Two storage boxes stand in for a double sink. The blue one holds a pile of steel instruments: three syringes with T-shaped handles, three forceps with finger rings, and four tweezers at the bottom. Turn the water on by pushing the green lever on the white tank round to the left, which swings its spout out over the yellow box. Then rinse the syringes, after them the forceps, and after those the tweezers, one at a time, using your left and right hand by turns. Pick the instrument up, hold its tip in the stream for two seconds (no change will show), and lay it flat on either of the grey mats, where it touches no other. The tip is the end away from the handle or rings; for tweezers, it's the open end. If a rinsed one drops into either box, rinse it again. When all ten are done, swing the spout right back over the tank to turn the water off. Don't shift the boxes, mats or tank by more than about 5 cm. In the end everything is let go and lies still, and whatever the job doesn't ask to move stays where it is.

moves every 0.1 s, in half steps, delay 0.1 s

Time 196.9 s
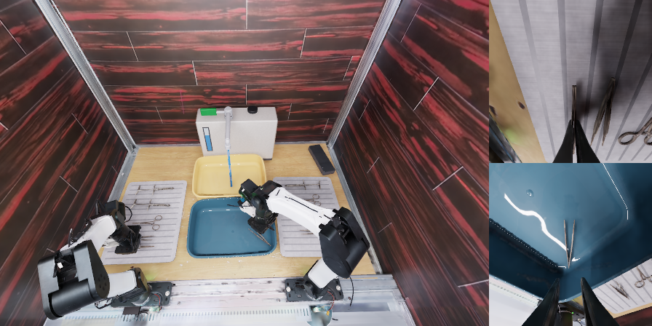C551 R516699330500600498568501573028 L391716318501600501497499600004

L495510485
L497506488
L496502494
hold
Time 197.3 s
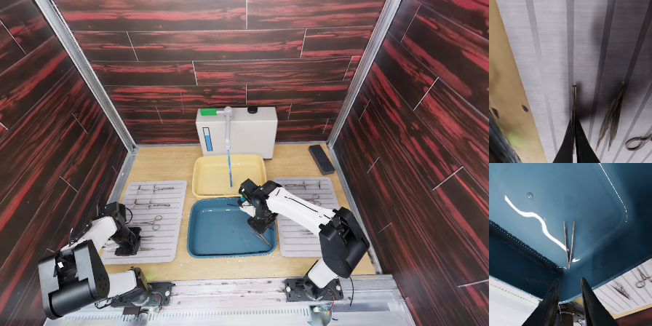C551 R516699330500600498569501572028 L390717317500600499498501600004

hold
hold
hold
hold
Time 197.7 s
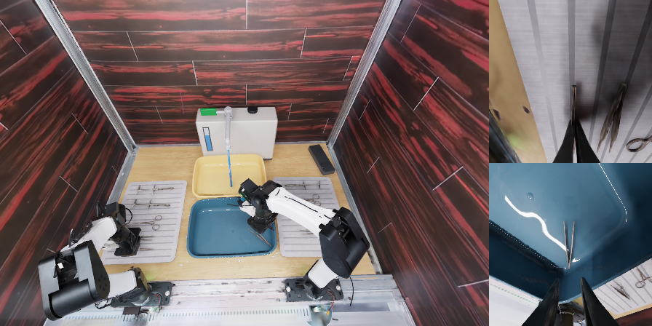C551 R516699330500600498569501572028 L390717316499600499498501600004

hold
hold
R494526504500500500506 L502500501501500498520
R488552508500500500506 L502500501501500498520
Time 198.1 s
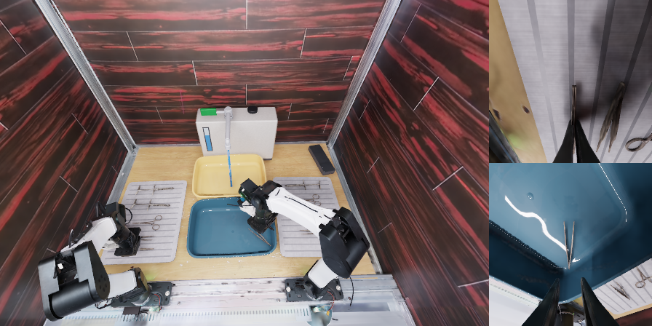C551 R516699330499600499569501572029 L390717317499600499498501600006

R487572510498500499508 L502500501501500498515
R491586505497502497505
R494576504 L502484501500500500512
R495562502 L502468501500500500511
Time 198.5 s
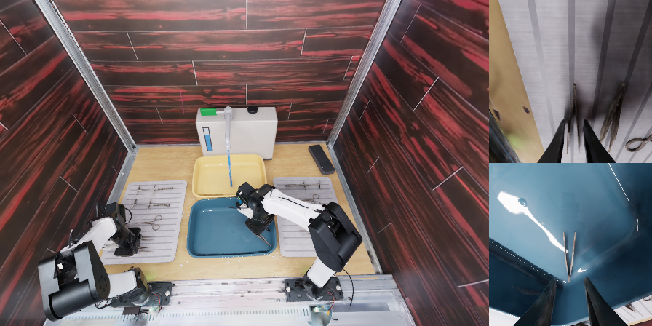C551 R514707332500600498569501573037 L390717316499600499498501600026

R499548502 L502440501498500499526
R503540499 L501416503498500499521
R506538496 L502402501498500499533
R508536492 L506402492495500496522
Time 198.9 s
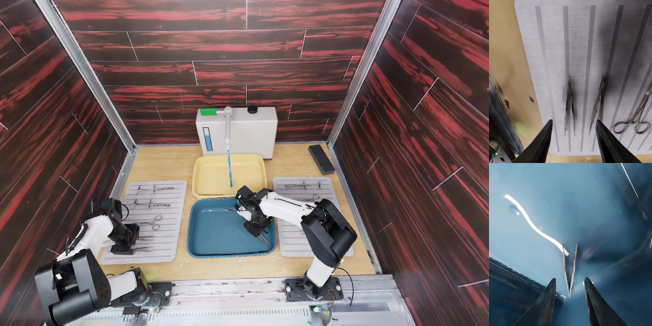C551 R512712333498600500569501573037 L389711318498600501498499600054

R510532491 L509430484492500494511
R511532489495502496500 L510436481490500493518
R511534489495502496500 L512436481492500494518
R512538488495502496500 L509446489493500495510
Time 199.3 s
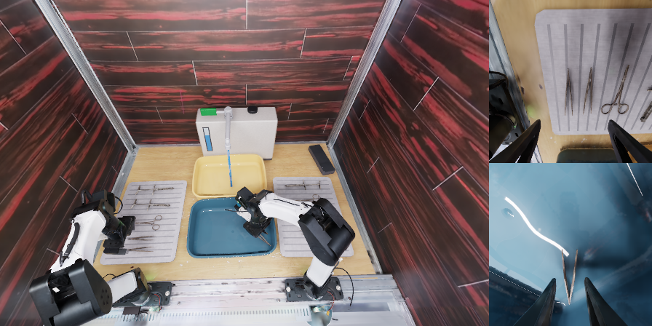C551 R512715333498600501569501572037 L389697318498600501498499600089

R514538488495502496500 L508464492
R512530488495502496500 L508486490495500496500
R511524489 L508492492
R511520489495500496500 L505492498
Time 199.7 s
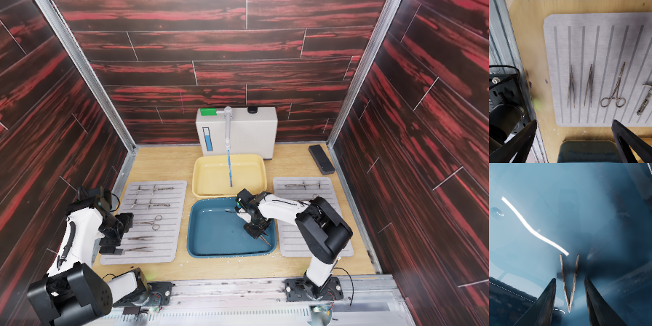C551 R512718333498600501569501572037 L389693317499600500498500600094

R514520487495500496500 L504492502
R514518487495500496500 L501492503
R514518487493500495500 L501496503
R511514489495500496463
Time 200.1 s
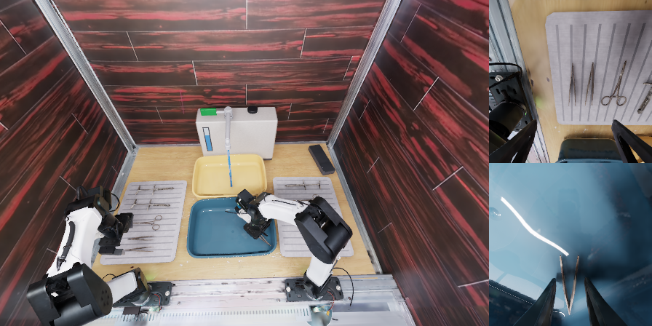C551 R512719333498600500569501572037 L390692317499600499498501600094

R507508494497500497463
R506504496498500499484
R505504493
R505504493
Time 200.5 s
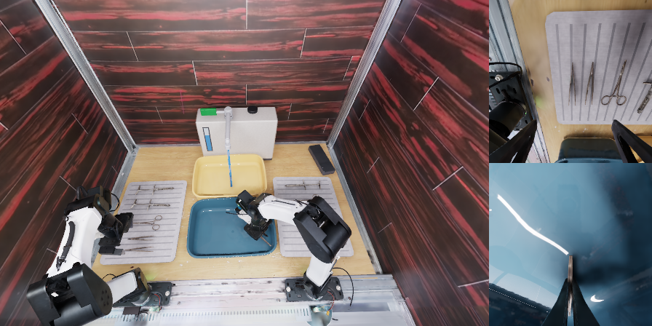C551 R513720333499600500569501572005 L390691317500600499498501600094

R505504493
R505504493
R505504493
R505504493
R505504493
R505490493
R505476493
R505450493
R505424493
R500400500
R498396504
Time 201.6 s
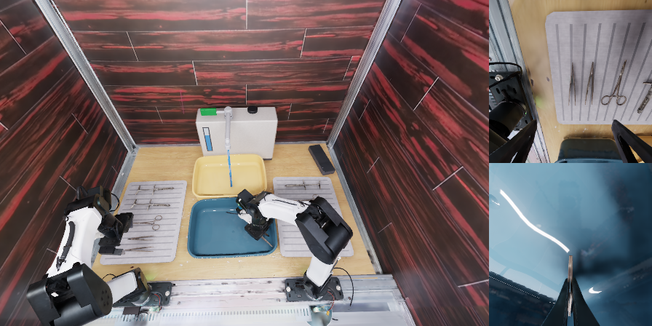C551 R514716332501600497569501572005 L390691317500600499498501600094

R500408500
R504424495
R506442496
R503446497
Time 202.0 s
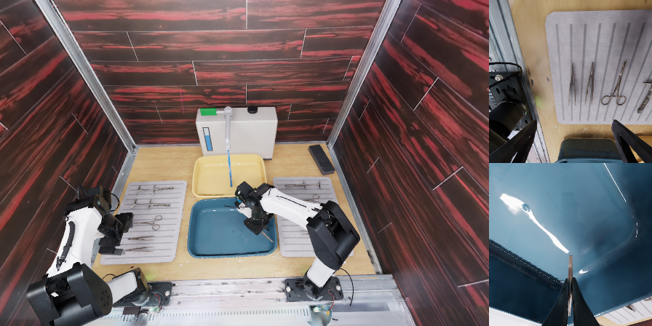C551 R513705332500600498569501572005 L390691317500600499498501600094

R502448501
R498446504
R498448506505502504496
R497450503505502504496
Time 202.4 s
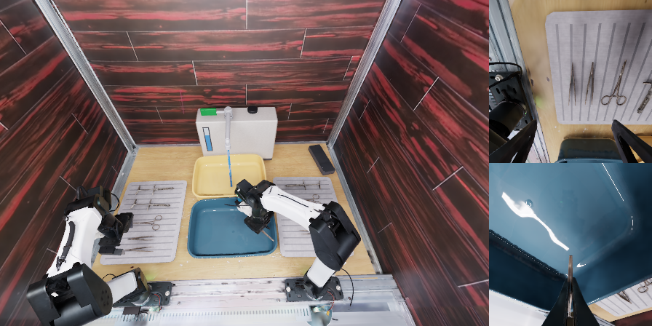C551 R514701332502600496569502572005 L390691317500600499498501600094

R497452503505500504496
R498450504505500504496
R498454504507500505496
R498460504507500505496
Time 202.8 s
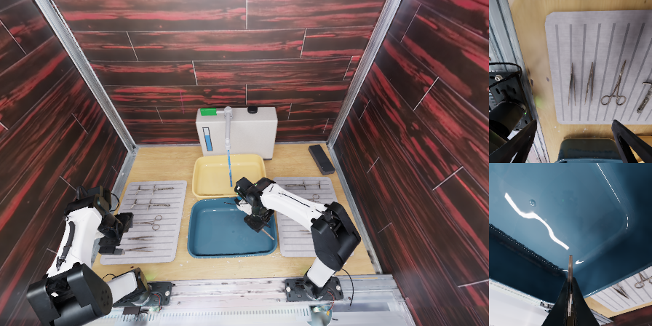C551 R514698332502600496569502572005 L390691317500600500498500600094

R498466504507502505496
R498470506507502505496
R495470507507500505496
R495470507507500505496
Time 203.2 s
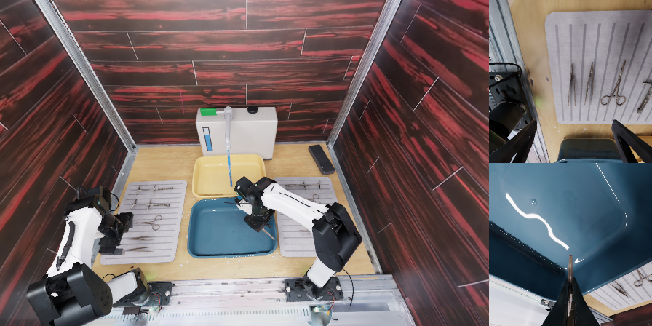C551 R514697331502600496569502572005 L390691317500600500498500600094

R495472507507500505496
R498484504
R500494500
hold
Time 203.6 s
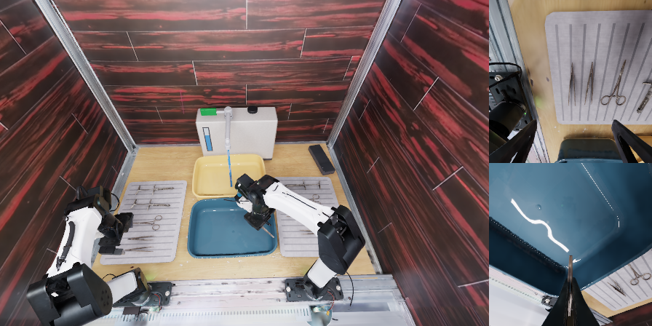C551 R513694332499600499569501572005 L390691317500600500498500600094

hold
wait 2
R491500527510498496496
R483500551521494491496
R475502574531490489496
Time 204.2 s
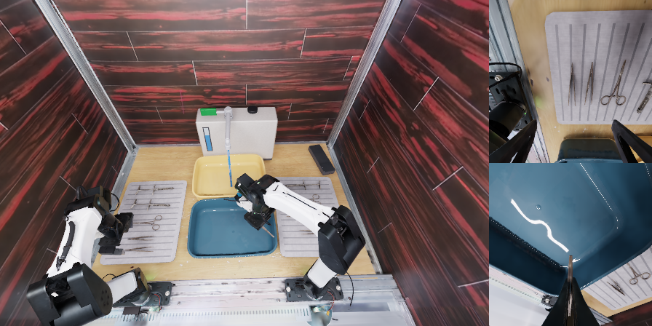C551 R513693333500600501569500572005 L390691317500600500498500600094

R474510587537488485496
R474512593540486482496
R473508599543484481496
R469504604545482482496
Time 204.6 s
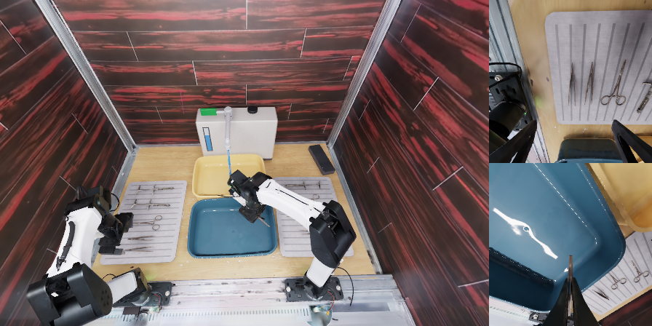C551 R509693344505599516565484574005 L390691317500600500498500600094

R471502605546482483496
R471502605546482483496
R470500607547484481496
R468500608547484481496
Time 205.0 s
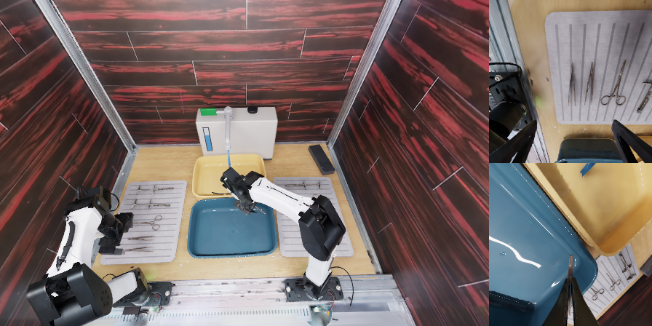C551 R505693357511593535558466574005 L390691317500600500498500600094

R465498609549484482496
R466496607549484482496
R467494605548484483496
R472492582538488488496
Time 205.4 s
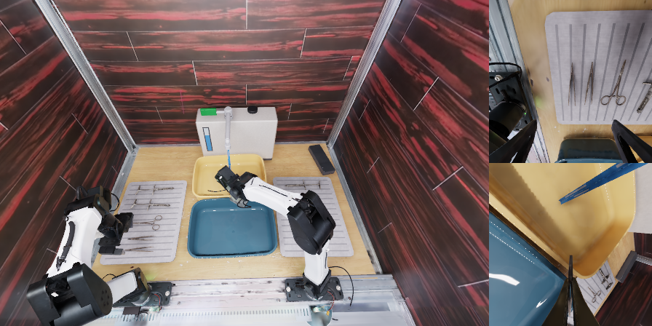C551 R502694368514585551550449570005 L390691317500600500498500600094

R474490576535490489496
R476490572533490488496
R479492571533492490496
R483496560528494490496
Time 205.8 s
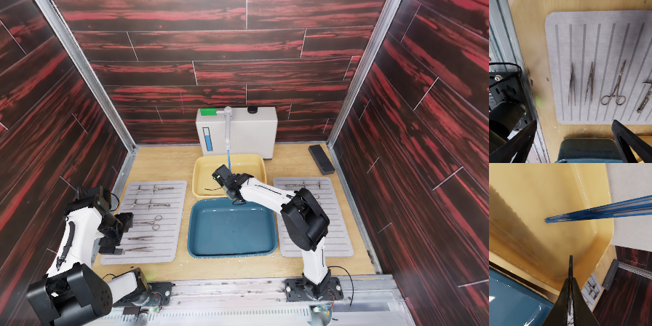C551 R498694379515575565542436564005 L390691317500600500498500600094

R486494553525496493496
R489496547523498492496
R492500544520498493496
R493502543518498494496
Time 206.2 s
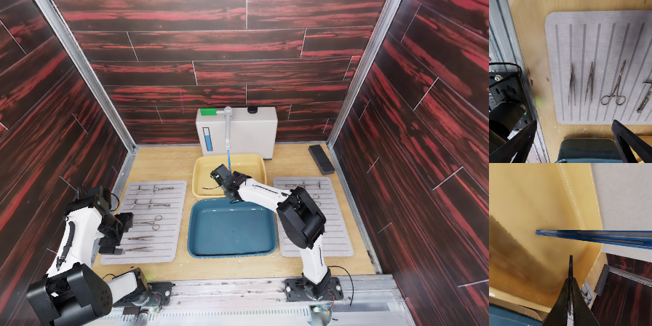C551 R495693384514568572538429560005 L390691317500600500498500600094

R494500539518498494496
R493500538518500494496
R495502537518500494496
R498506530513502495496
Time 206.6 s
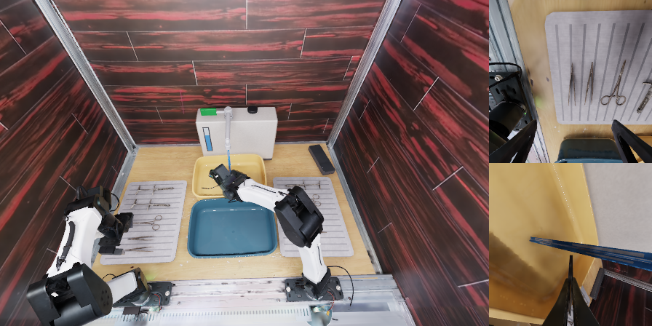C551 R493692387513564576535426557005 L390691317500600500498500600094

R501504524512502497496
R504504521510502498496
R505504519507502499496
R506508518507504499496
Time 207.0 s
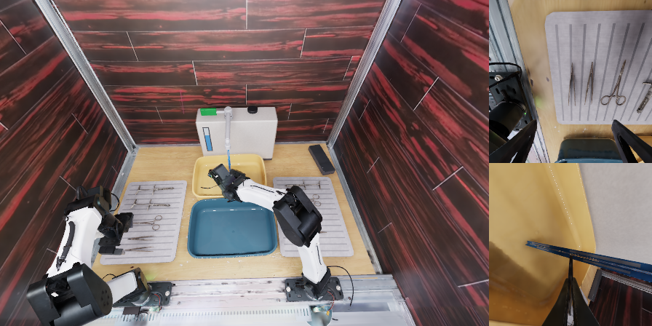C551 R493692389513562577534424555005 L390691317500600500498500600094

R506508516505504498496
R507508514505504498496
R505508509
R503504503
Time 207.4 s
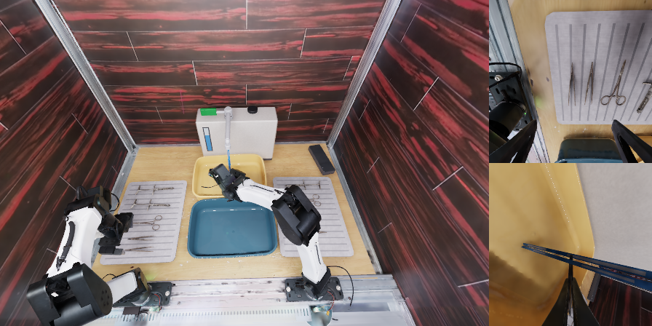C551 R493693390514560579534423553005 L390691317500600500498500600094

hold
R501504498
R502506496
R502506496
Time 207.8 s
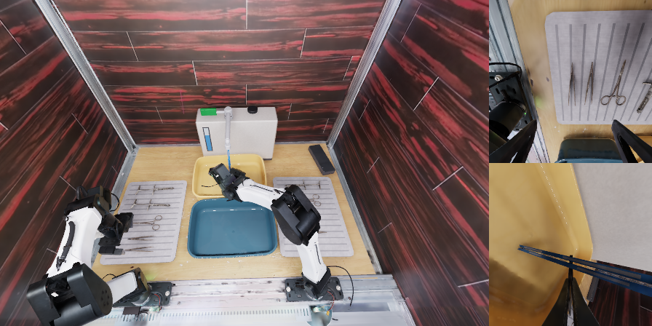C551 R493692391514559579534422552005 L390691317500600500498500600094

R502506496
R502506496
R502504496
R501504498
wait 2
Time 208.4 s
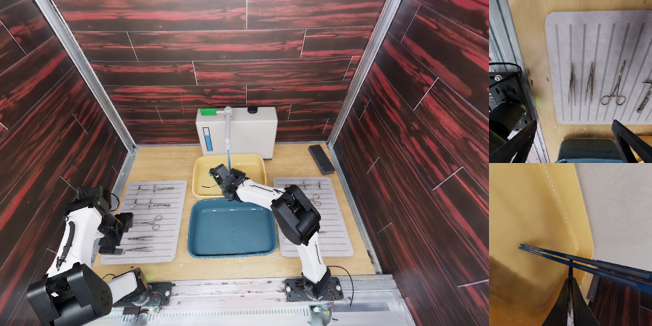C551 R493693391515559579534422552005 L390691317500600500498500600094

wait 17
R519500482494496500496
R537502464487494499496
R555498447480492500496
R560474445481490505496
R557460446484490508496
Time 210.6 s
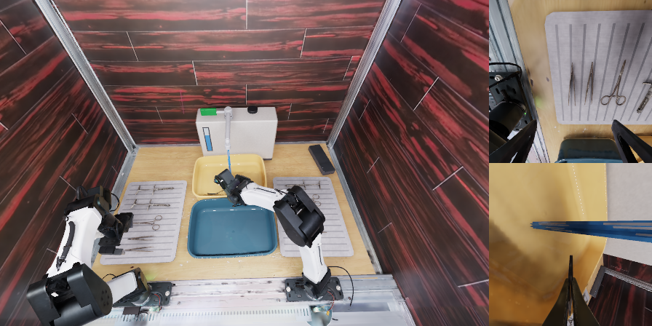C551 R500699384516566573530426561005 L390691317500600500498500600094

R557466442482488507496
R557480437478486506496
R558488433477486503496
R558490433475486503496
